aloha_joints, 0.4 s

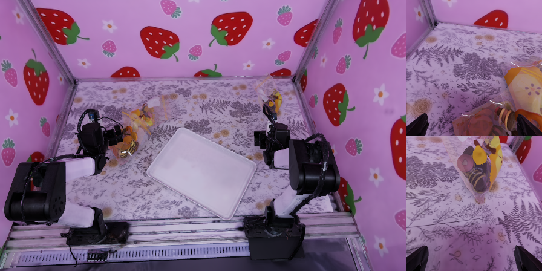R joints -5 92 24 35 6 -9, 373 -361 56, 82 -20 -54, -12 -97 19, 93. L joints -1 83 24 31 -11 -5, 382 322 104, 88 16 -45, 18 -98 1, 93. Camera -182 -36 913, 54 -4 -84, -4 -100 2
[-0.013, 1.441, 0.426, 0.534, -0.188, -0.090, 1.00, -0.088, 1.605, 0.413, 0.608, 0.112, -0.152, 1.00]

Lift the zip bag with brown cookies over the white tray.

[-0.030, 1.364, 0.454, 0.387, -0.124, -0.294, 0.83, -0.088, 1.605, 0.413, 0.608, 0.112, -0.152, 1.00]
